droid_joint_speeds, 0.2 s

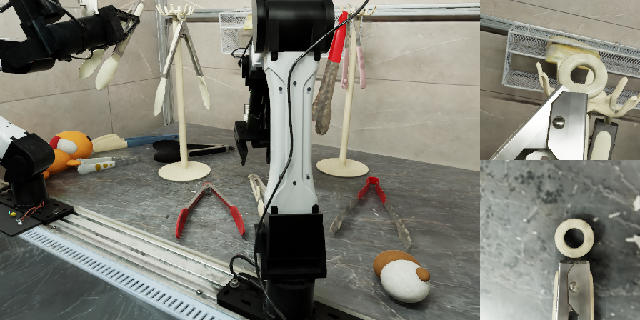R joints 35 104 74 -39 -3 -7, 335 -62 78, 27 25 -93, 67 -74 0, 57. L joints -67 37 34 27 -62 9, 217 181 380, 98 -5 18, -9 -97 22, 13. Camera -374 -458 372, 80 49 -34, 53 -85 0

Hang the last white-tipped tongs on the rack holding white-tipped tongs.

[0.00, 0.01, 0.00, -0.01, 0.00, -0.02, 0.40, 0.00, 0.02, 0.00, 0.00, -0.01, 0.02, 1.00]
